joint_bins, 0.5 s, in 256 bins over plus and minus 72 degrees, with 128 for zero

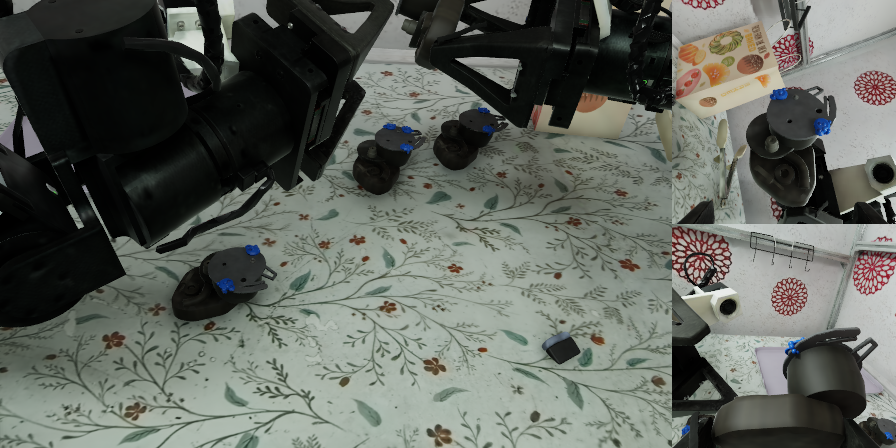R joints 20 77 26 51 -51 -8, 270 -61 247, 31 95 2, 94 -31 17, 65. L joints -55 77 18 66 -12 -70, 238 15 239, 71 -69 11, -31 -17 94, 74. Camera -141 37 413, 76 -2 -65, -1 -100 3

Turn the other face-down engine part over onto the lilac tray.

128 128 128 128 128 128 69 130 145 145 130 135 126 190
